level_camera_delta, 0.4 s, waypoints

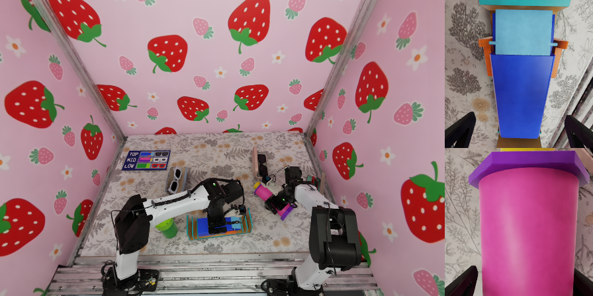R 221 858 402, -25 93 26, 75 2 66, 96. L -41 809 295, -1 100 0, 13 0 -99, 96. Camera 900, -2 76 65, 100 2 0

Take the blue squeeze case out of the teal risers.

R506485493498500499501 L502529502502501498500
